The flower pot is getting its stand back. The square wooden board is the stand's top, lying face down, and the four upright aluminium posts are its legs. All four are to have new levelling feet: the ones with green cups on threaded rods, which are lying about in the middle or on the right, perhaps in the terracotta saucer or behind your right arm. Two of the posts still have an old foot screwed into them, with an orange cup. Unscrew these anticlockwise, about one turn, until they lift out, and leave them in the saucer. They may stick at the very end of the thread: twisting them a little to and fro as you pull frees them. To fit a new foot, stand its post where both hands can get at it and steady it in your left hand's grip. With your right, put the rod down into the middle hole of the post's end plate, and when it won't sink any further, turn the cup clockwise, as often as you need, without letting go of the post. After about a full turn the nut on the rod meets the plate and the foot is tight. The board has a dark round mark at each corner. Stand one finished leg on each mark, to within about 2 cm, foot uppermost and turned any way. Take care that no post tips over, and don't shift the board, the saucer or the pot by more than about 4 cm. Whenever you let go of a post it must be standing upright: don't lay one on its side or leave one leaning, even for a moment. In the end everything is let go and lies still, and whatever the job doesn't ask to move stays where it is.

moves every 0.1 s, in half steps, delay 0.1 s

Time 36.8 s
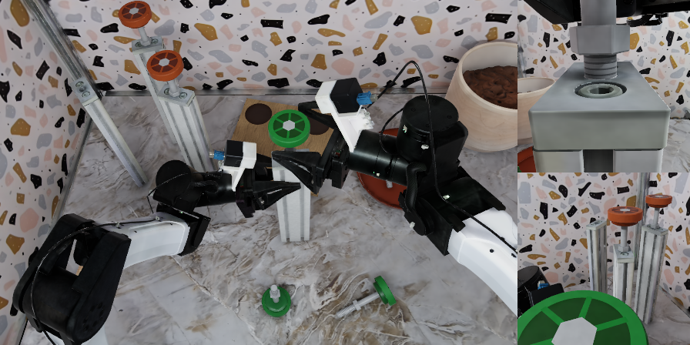C559 R500623339405506530530504595086 L505651336599484502502500400030

R497474438505386506500
R497478450505416504500
R499482464505442504500
R500484473506466502500
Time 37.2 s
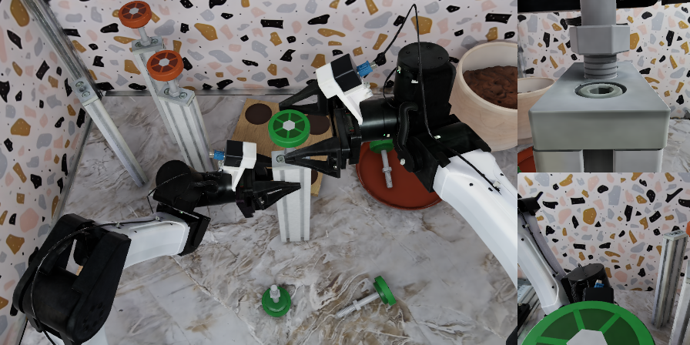C559 R499621338401505488489503599086 L505651336599484502502500400030

R499488482506478502500
R500488490506488502500
R499488494505492504500
R499490494503492502500
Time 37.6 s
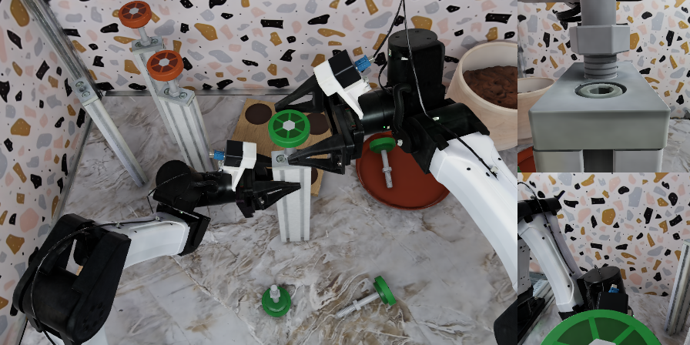C559 R499620337402505483483502599086 L505651336599484502502500400030

R498488493505492504500
R498488493505492504500
R499486492505494504500
R499486492505494504500
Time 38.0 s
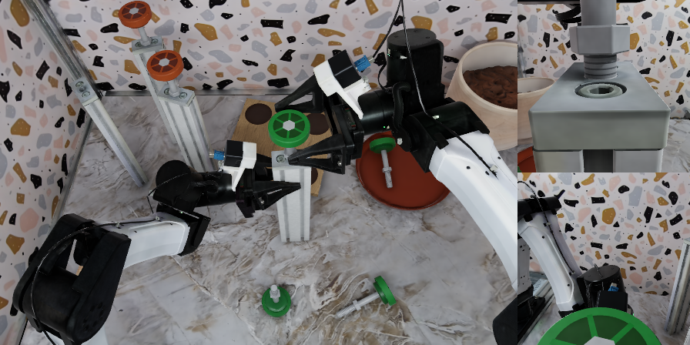C559 R499621337402505483483502598086 L505651336599484502502500400030

R498488493505494504500
R498488496505496504500
R497490498
R498494499
